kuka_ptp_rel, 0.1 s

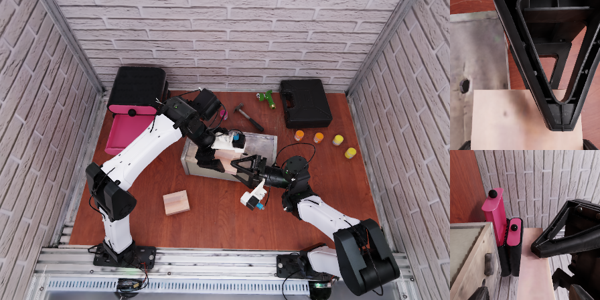R joints 23 76 27 48 -56 -90, 251 -47 218, 19 98 -2, 4 2 100, 58. L joints -37 110 115 -80 30 59, 275 -11 233, -12 -54 -83, -98 19 2, 72. Camera -94 -28 961, 48 2 -88, 6 -100 1

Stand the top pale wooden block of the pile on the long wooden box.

R: PTP_REL {A1 0.03, A2 -0.12, A3 0.05, A4 -0.11, A5 0.06, A6 0.00}
R: GRIP(58.8)
L: PTP_REL {A1 0.05, A2 0.02, A3 0.04, A4 -0.05, A5 0.01, A6 0.05}
L: GRIP(55.0)
